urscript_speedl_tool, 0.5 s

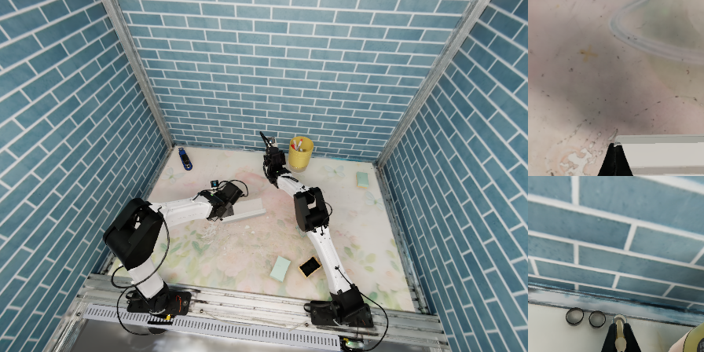R 72 783 807, 10 28 96, 97 -23 -4, 6. L -175 805 478, -18 84 52, 96 4 28, 1. Camera 861, 1 77 64, 100 -2 0

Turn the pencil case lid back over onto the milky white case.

speedl(in_tool([0.000, 0.000, 0.000, 0.00, 0.00, 0.00]), a=5) # right
rq_move(255) # right
speedl(in_tool([-0.034, -0.003, -0.046, 0.05, 0.60, -0.03]), a=5) # left
rq_move(255) # left
